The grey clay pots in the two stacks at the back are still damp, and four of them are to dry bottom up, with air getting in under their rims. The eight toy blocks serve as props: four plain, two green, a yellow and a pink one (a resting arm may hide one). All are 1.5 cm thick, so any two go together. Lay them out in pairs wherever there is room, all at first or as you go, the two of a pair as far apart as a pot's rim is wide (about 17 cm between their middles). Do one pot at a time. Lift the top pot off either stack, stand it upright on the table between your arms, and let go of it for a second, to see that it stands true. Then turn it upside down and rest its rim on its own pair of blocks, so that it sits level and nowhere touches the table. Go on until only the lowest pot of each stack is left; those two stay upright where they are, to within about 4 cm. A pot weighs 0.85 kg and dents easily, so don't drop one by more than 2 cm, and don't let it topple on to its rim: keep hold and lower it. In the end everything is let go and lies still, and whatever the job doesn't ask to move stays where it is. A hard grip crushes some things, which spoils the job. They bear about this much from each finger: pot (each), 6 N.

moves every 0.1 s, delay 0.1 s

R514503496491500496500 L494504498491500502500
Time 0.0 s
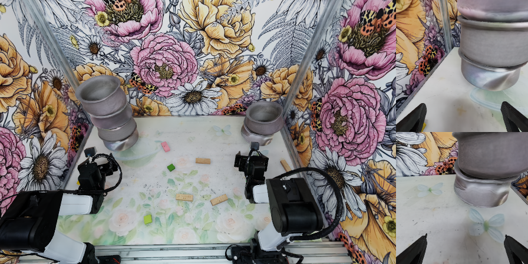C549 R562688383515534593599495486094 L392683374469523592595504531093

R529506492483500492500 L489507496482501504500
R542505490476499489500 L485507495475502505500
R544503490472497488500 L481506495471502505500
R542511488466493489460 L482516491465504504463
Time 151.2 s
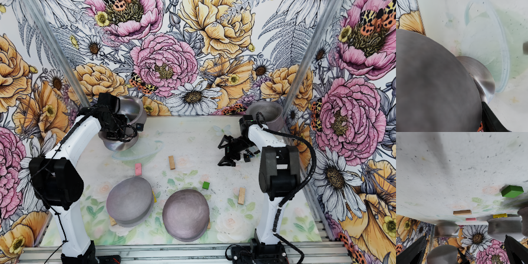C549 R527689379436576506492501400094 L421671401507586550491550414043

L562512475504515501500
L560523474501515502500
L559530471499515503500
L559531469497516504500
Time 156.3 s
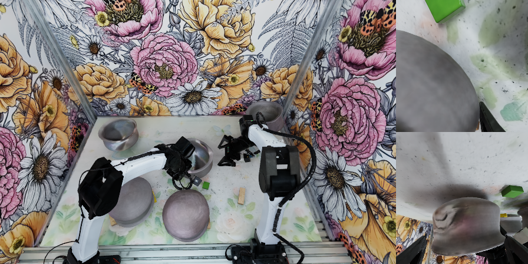C549 R527689379436576506492501400094 L487706367521595524438532429038

L500501499499500500514
hold
L501499500500500499495
L502498501501500499495
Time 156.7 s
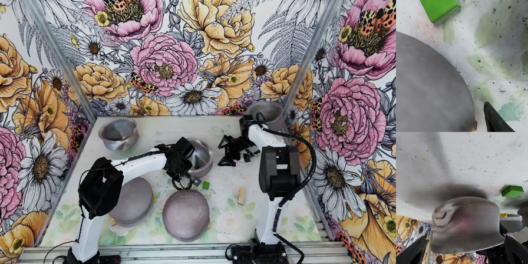C549 R527689379436576506492501400094 L487707366520595523437531428049

L502498501500500499495
L502498501501500499495
L502498501501500499495
L502498501
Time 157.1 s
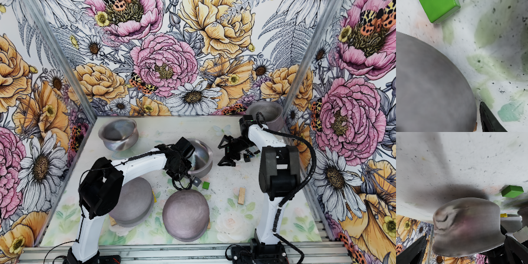C549 R527689379436576506492501400094 L487707366520595523437531428040

L502498501
L502498501
L502498501501500499526
L501498501500500499526
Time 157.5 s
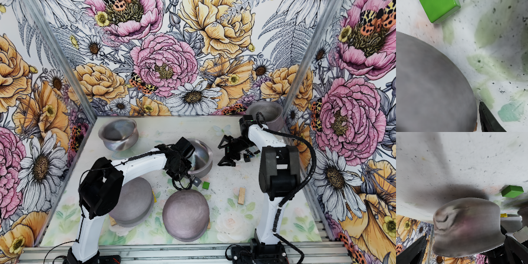C549 R527689379436576506492501400094 L487707366520595523437531428045

L501498501501500499514
hold
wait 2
L497480496499499500500
R499501500 L495462492
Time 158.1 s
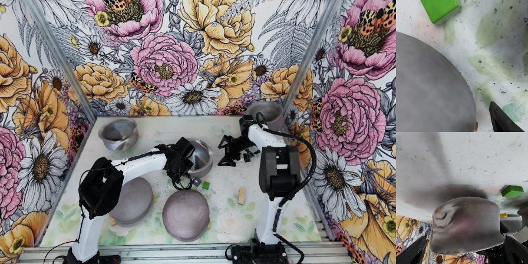C549 R527689379436576506492501400094 L487707366521595524438531428065

L490450491496493498529
L489437495495488494529
R499501500500500501500 L487440500491477488515
R498502500 L484450506487467484500
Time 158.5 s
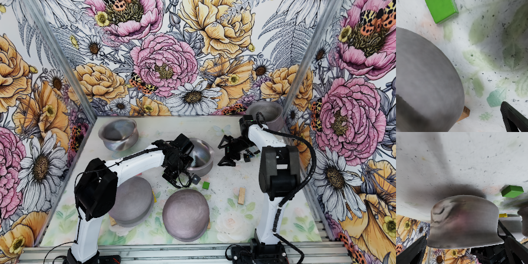C549 R527689379436576506492501400094 L485699363519596519443527423093

R498502500 L481463510483459482500
R498503499500500502500 L483470510480456482500
R498503498 L486471510479455481500
R498502498 L484473510477453482500
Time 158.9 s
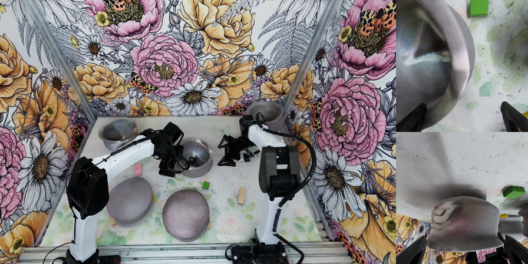C549 R527690379436576506492501400094 L480690367529595513479519404093

R498500500500500502500 L482478510475452484500
R498500500 L482481510473452485500
R498501500500500502500 L489482510473454485500
R498502499 L494485510472455484500
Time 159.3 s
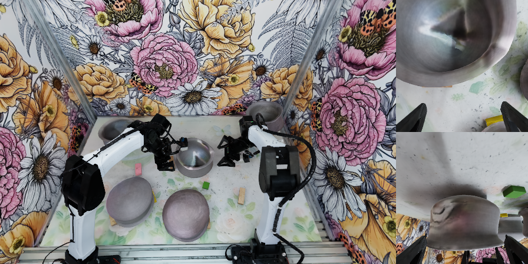C549 R527690379434575506492502400094 L473685371537592507528496404093

R499502499499500502500 L495490509470456485500
R499501500 L495493508469456485500
R499501500 L496493509469456486500
R499501501500500502500 L497492509469457486500
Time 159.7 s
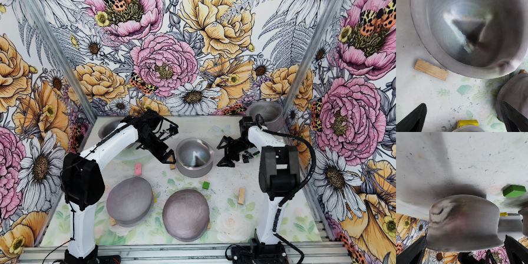C549 R526691379433574506492501400094 L469684374547588501564467431093

R500501501 L499492511468457486500
R500502500 L499494511467458486500
R500502500 L500496511466458487500
R500502500 L501498511465459487500
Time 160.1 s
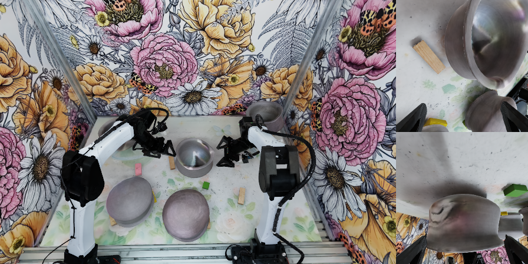C549 R526691379432573506492501400094 L467684376556583497580445477093

R500502500500500501500 L503499511465459487500
R500502500 L503500512465460487500
R499503500500500502500 L504503512464461488500
L504508511462462488500
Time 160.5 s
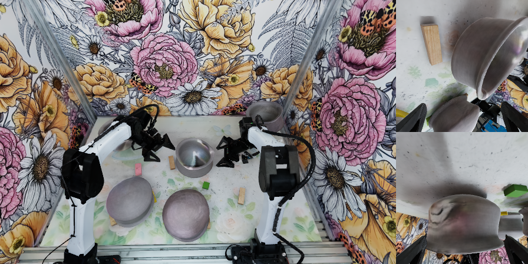C549 R526691379432573506492501400094 L467685378565576495573439530093

L504512511460463488500
L504512510459463488500
R499500501500500501500 L505511510458464488500
R499501500 L506510510458465488500
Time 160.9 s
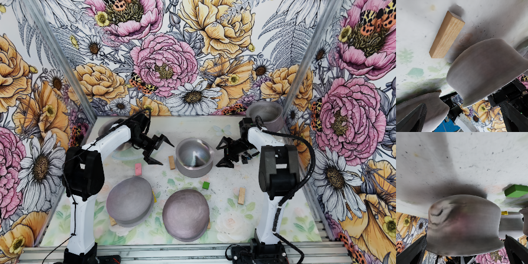C549 R525692379431572506492501400094 L467690379573568494549454574093

R499501500500500502500 L506511511457466488500
R499501500 L506512511456467487500
L504508509468476490500
L502502507480486492500
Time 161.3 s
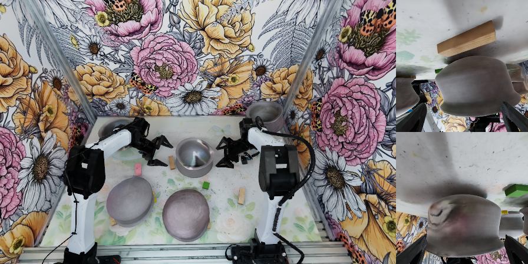C549 R525692379430571506492501400094 L469694380580559494517487598093

L502496506490493494500
L501495505495497495500
L500497504497498496500
L500497504498499497500
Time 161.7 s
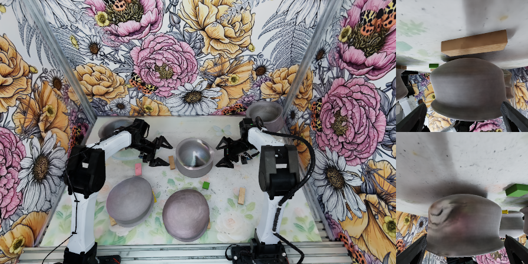C549 R525692380430571506492501400094 L469695381583556495508498600093

L500498504
L500498503
L500497502
L500496501
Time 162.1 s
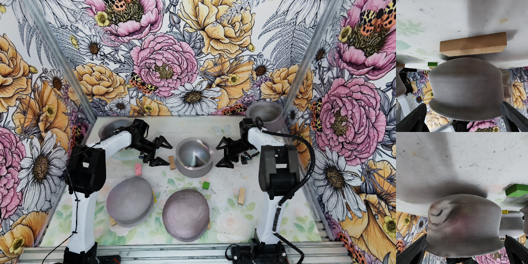C549 R525692379430571506492501400094 L469695382584554495507499600093

L500498500
hold
hold
hold
R497502503501501504500 L505501502
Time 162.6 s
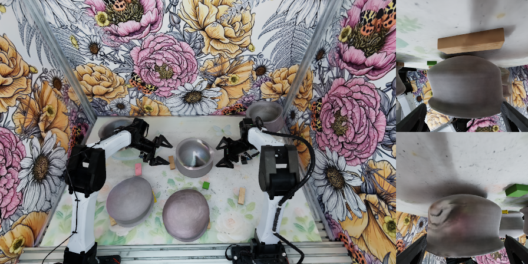C549 R525692379430571506492501400094 L469694382584554495507499600093

R494504506503502509500 L510502504
R490506507503502513500 L517504505
R488505509503502515500 L523506504
R484501509504501516500 L528506502500502500500
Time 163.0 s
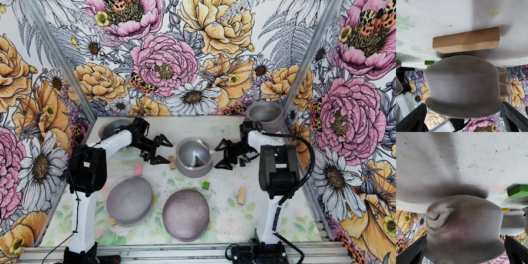C549 R523695379424565507491500400094 L471694384584554495506499600093

R482497507504500516500 L530503502
R481493505504499513500 L527500500502503500500
R480490504504498510500 L523497498501502499500
R481488502503497508500 L520495496501503498500
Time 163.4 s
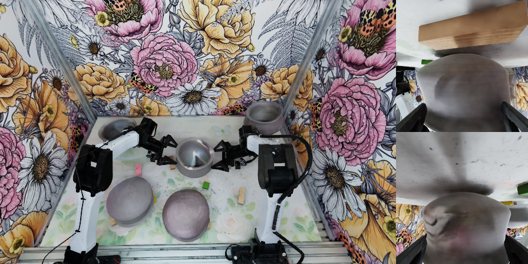C549 R520696380417555509489500401094 L478695383584553492509500600093

R480487498502496507500 L521494493501504497500
R482486496501496507500 L524490489502506495500
R483484496501496507500 L528487486502507493500
R481478495502495509500 L530480484502509492500
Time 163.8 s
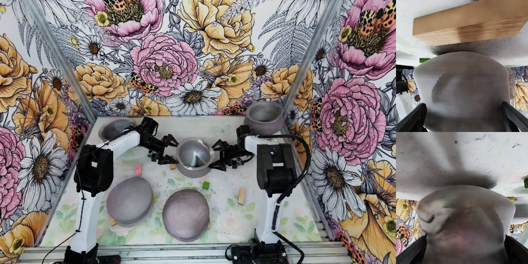C549 R517695380415551508491500400094 L479694384585553493508501600093

R479471494502494510500 L532473482503510490500
R478462494503494512500 L533463481504511488500
R477453494504493513500 L533454481505511486500
R476445495507493514500 L534445482508512485500
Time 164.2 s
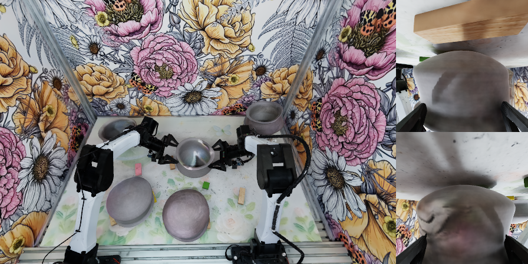C549 R517695380414551508491499400094 L479694383585553492507503600093

R476439496509493514500 L534438484511512484500
R475432499519492512500 L532430486520512484500
R473424502527492512500 L530423488529511483500
R470416499539491511500 L526414485540511481500
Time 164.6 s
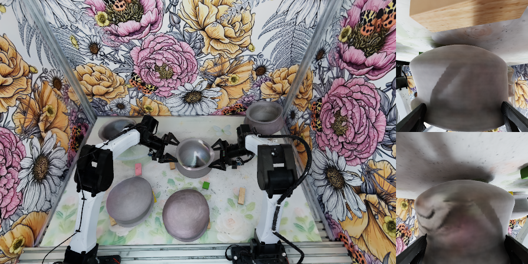C549 R516692379414550508491499400094 L480691384586551493508501600093

R467413495548491511500 L523408481549511481500
R467415490552490511500 L521409476553512481500
R467417490556489510500 L520412475555512481500
R471419490557488510500 L521417476557512481500
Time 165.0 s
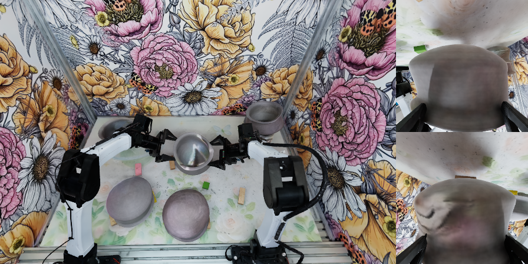C549 R514681376413546520491526404094 L478679380588547505508474596093

R474419490558487509500 L522419476558513482500
R479418490559487509500 L525419477559513482500
R483415490561487508500 L526417477560514483500
R487416489562486508500 L528417477561514483500
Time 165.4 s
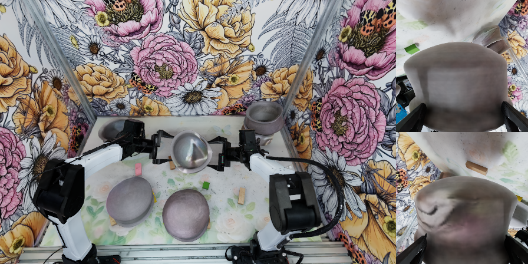C549 R512673372412537530494555417094 L476672376591537517506446584093

R490417488562486507500 L528417476562514484500
R492421488562485507500 L528420475563515484500
R493423486561484506500 L527423474563515484500
R493426486561482505500 L525426474563515485500
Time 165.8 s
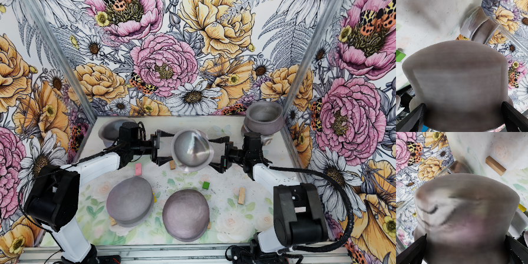C549 R513667371411525537497579439094 L478666374594525523505422563093

R493427484561482504500 L522426472563515485500
R491428482561481503500 L518426469564515486500
R490431481561481502500 L515428466564515487500
R487436480560481501500 L510431463564515489500
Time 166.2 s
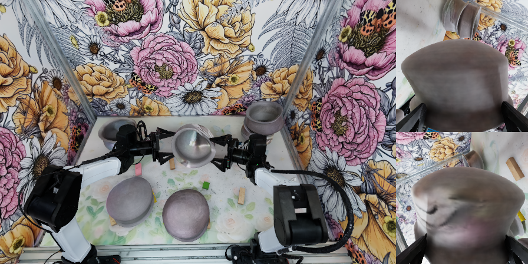C549 R514661369407511535499595467094 L480660374596512525503406535093

R484440479560480501500 L505435459564514491500
R479443475559480500500 L499440457563513493500
R476445472560480500500 L495444455562511494500
R472447469560481499500 L490448455561509495500
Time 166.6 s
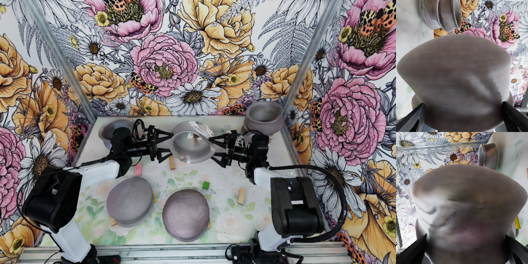C549 R513656368403501525501600498094 L478655370598502519501400503094

R470451469560481500500 L486452456561507496500
R468455468558482500500 L484458457559505498500
R467458469556482500500 L483463458557504500500
R468460468555484500500 L483467459556503501500
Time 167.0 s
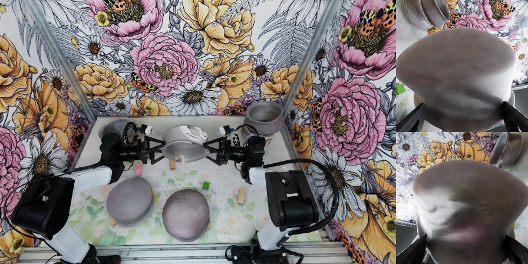C549 R507654362400497509500596528094 L471653362599498513502404473094

R468463468555485501500 L484471460555502502500
R472471469552487501500 L488476463553503503500
R476476469550489501500 L491481464552504504500
R484476471548492501500 L498481467550507505500
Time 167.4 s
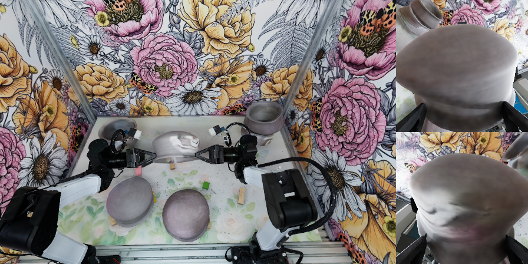C549 R499654355400499495497583556094 L464653353599500511506416445094

R489478473546493501500 L503482469548509505500
R495480475542494500500 L508488473542511504500
R499482476538495499500 L510494476536513504500
R503481478536495499500 L514494480533514504500
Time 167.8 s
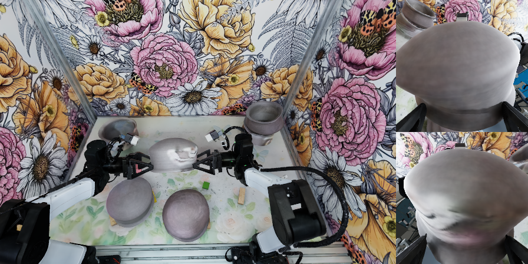C549 R498656349401505491497567575094 L462655347600504506507433426094

R506480478535495499500 L516491483532515503500
R509480479533494500500 L519489486532515503500
R511483478531494500500 L521491487531515503500
R514485479529494499500 L525494489530516503500
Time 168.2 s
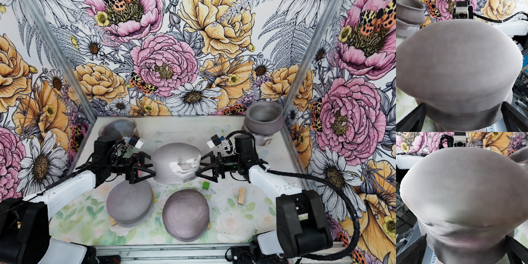C549 R501658345401513493501553585094 L465657345599511497503446416094

R516484479528494500500 L528496490529516502500
R520483483527496499500 L534497493529517503500
R522485484527497498500 L539499495529517503500
R525490486524498497500 L544500498528518504500
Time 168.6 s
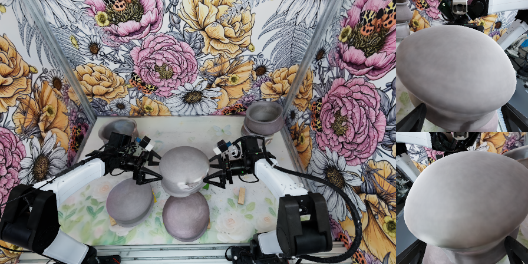C549 R509661342403524497507538592094 L472660344597520486495461408094

R526493487522499495500 L548501500528518504500
R528495490520501494500 L553502501527518504500
R529496493519502494500 L556502501526518503500
R529497495517502494500 L559502501525517503500
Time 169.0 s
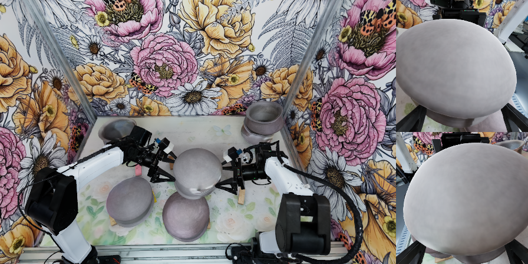C549 R521667341407537507516523596095 L485665347591533476484475405094

R530499496515503493500 L562500500524517502500
R529500498513503493500 L564497498523516501500
R529501499511503493500 L566494497522516500500
R527501501509503494500 L567490494520515498500
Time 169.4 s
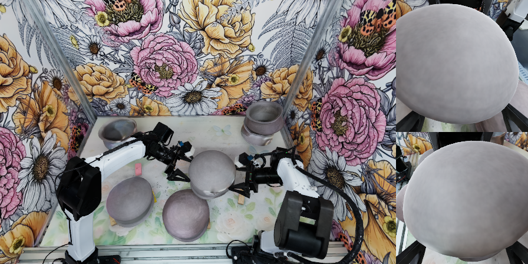C549 R535673342415549519527508596095 L499674351583548472476486404094

R525500502507503496500 L568486492519515496500
R514494502505503501500 L560479489516514492500
R505487503504503505500 L554472486514514488500
R493481502504501508500 L542467483512512486500
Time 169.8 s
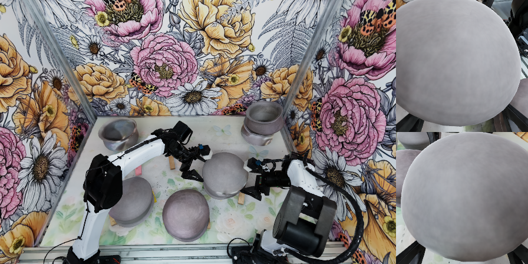C549 R548679343424560527533500594095 L512680354576559471470492405094

R488478502504500510500 L536463481511511484500
R485477501503499511500 L533462480510511484500
R484477501503499511500 L533462480509511484500
R484477501503499511500 L533462480509511484500
